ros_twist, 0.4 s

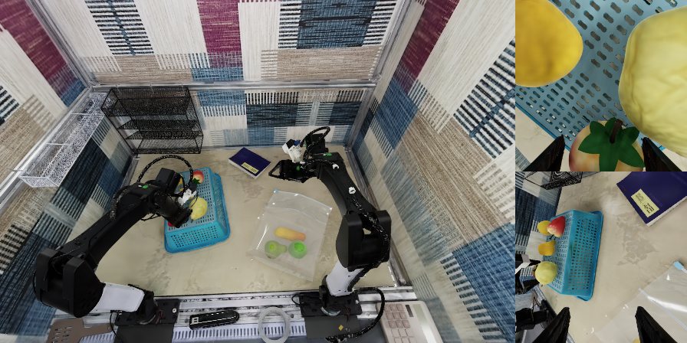R 394 -155 219, 32 71 -63, 29 -70 -65, 60. L 291 221 137, 25 1 -97, -61 -78 -16, 71. Camera -110 -75 883, 62 -1 -79, -4 -100 -2

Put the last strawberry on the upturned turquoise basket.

right_twist: {linear: {x: 0.000, y: 0.000, z: 0.000}, angular: {x: 0.00, y: 0.00, z: 0.00}}
right_gripper: {position: 0.060}
left_twist: {linear: {x: -0.010, y: 0.009, z: 0.152}, angular: {x: -0.28, y: -0.21, z: 0.34}}
left_gripper: {position: 0.078}
